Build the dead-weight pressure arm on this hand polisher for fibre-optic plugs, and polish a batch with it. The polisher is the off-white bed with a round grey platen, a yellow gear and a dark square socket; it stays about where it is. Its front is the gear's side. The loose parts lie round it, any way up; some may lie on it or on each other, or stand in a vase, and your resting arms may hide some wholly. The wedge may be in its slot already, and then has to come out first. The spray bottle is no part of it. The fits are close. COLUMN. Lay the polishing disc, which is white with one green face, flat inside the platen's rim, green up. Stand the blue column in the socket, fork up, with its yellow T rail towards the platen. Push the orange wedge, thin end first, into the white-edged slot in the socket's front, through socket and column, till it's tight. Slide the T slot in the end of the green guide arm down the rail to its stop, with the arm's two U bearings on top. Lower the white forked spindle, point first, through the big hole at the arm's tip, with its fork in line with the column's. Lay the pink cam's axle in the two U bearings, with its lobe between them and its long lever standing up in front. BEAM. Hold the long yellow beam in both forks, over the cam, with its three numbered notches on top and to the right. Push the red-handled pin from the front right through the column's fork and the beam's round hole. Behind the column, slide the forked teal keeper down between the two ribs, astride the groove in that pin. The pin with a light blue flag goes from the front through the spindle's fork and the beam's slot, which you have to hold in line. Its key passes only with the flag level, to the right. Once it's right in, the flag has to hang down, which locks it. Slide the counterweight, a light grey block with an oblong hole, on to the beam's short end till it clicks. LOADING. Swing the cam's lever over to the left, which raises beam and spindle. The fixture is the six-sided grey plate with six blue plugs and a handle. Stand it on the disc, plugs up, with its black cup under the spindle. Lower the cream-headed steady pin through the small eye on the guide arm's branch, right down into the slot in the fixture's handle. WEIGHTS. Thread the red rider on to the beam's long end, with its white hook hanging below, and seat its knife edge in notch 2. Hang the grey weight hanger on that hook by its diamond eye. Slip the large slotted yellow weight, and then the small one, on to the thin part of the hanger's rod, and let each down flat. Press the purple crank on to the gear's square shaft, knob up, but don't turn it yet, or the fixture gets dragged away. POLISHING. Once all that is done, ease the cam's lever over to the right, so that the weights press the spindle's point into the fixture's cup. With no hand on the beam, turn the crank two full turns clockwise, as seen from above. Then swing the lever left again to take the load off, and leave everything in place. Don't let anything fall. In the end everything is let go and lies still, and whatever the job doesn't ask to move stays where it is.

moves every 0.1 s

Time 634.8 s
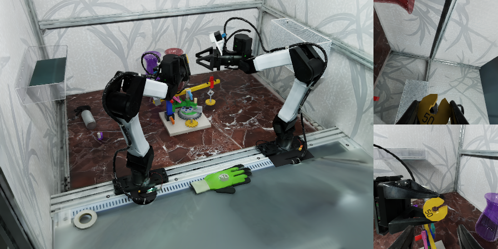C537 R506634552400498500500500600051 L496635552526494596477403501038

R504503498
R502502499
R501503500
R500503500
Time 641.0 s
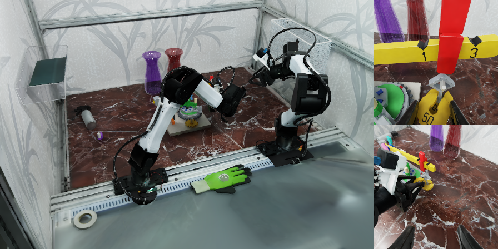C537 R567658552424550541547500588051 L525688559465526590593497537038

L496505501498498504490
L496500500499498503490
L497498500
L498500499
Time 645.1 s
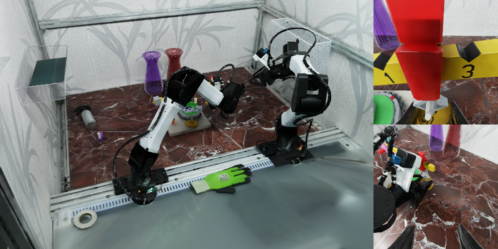C537 R567658552424550541547500588052 L525689566463527589593502537038

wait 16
L500500500501499500490
L500500500502499501490
L501501499
L501502499
L502503499
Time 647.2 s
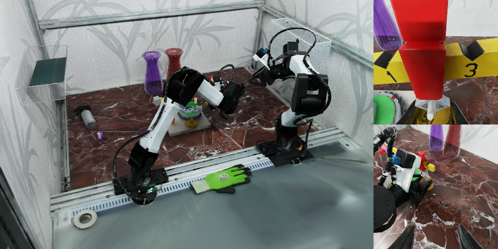C537 R567658552424550541547500588052 L525689566463527589592502538038

L501504499502500502490
L501506499
L501507499
L502506500
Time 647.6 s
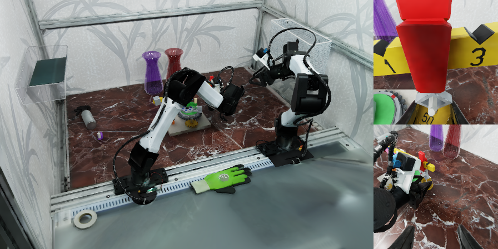C537 R567658552424550541547500588052 L524691566463526589592503538038

L502506500
L502506500
L502507500
L502508500
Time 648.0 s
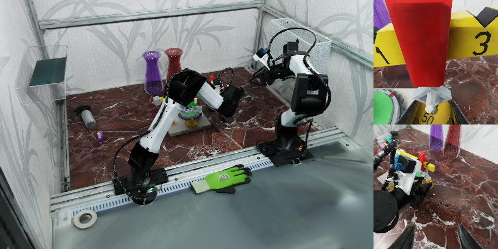C537 R567658552424550541547500588052 L525693566462525589592502538038

L501508499
L501505499
L501503499
L502502500
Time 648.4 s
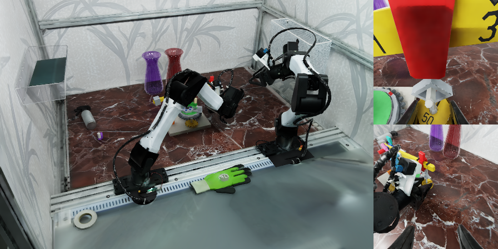C537 R567658552424550541547500588052 L524694566462525589592502538038

L502502500
L502502500
L502501500
L502501499
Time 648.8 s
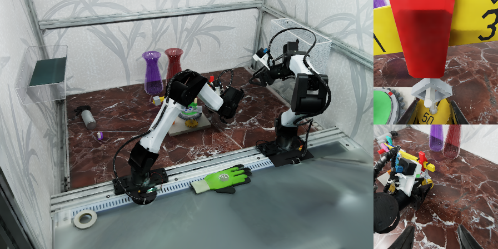C537 R567658552424550541547500588052 L525694566462524589592502539038

L502501499
L501501500
L501501500
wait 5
L500500501
L499498501501500500490
L499498501501500500526
L499498501501500499526
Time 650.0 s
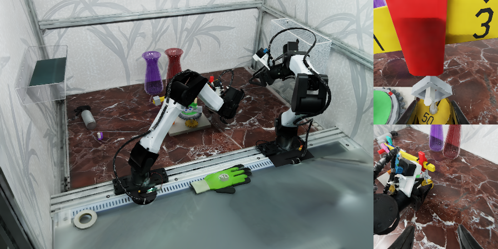C537 R567658552424550541547500588052 L525694566462524589592503539050

L499499501501500499524
hold
hold
L499498501
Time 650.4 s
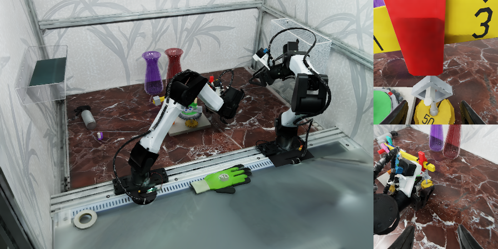C537 R567658552424550541547500588052 L525694566462524589592503538063

hold
L501498495
L503497490
L505496485
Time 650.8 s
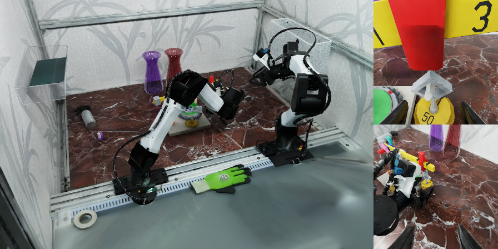C537 R567658552424550541547500588052 L525695565463524590593503538063

L507492481
L509483473
L509473467501497499500
L508465465502497498500
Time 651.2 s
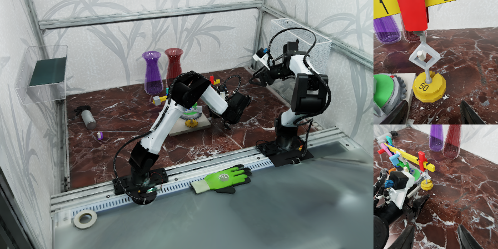C537 R567658552424550541547500588052 L530696556464526590593506535063

L505442472502497498500
L502424481503497499500
L494410494502497501483
L489429498502497501483
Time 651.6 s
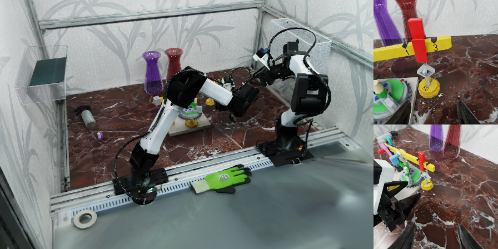C537 R567658552424550541547500588052 L535679551466525590594505534051

L483433502499498505491
L475436507495499506500
L469428513492501506500
L457424515490503499500
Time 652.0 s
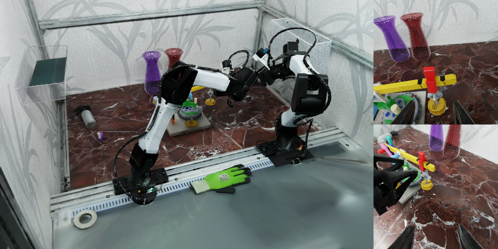C537 R567658552424550541547500588052 L529663555464528589593510535047

L449428514488505493500
L447451511487504493500
L451472508487504494500
L457490506487505496500
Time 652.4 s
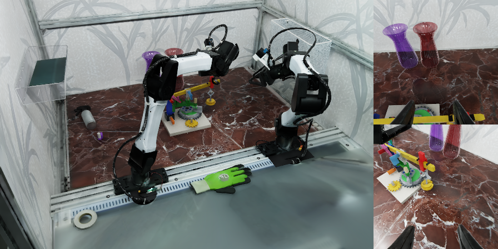C537 R567658552424550541547500588052 L513648561466539586594506534047

L473496501490505497500
L470498499492504498500
L466497499493503497500
L458496500494503496500
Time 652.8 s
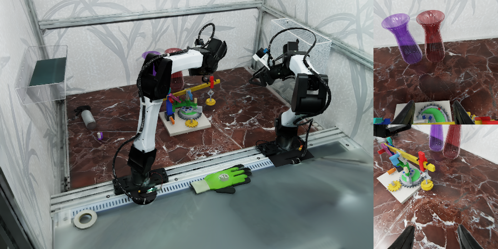C537 R567658552424550541547500588052 L503652563468549581594510531047

L466490501497501496500
L468490499498502496500
L469492499498503496500
L462496498497503496500
